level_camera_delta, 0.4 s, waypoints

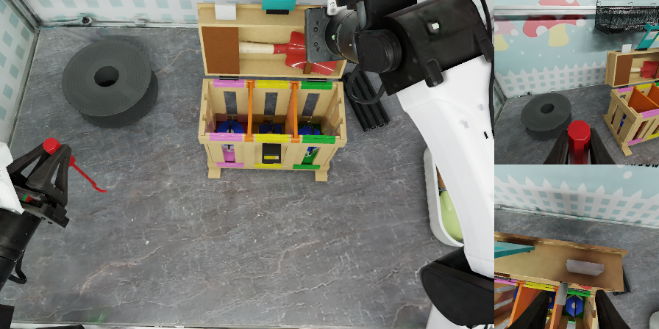R 119 427 365, -7 73 68, 99 -1 11, 48. L -268 443 173, 28 13 95, 96 0 -28, 18. Camera 729, -1 94 33, 100 1 0

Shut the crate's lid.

R506477506509505501501 L500500500500500500482
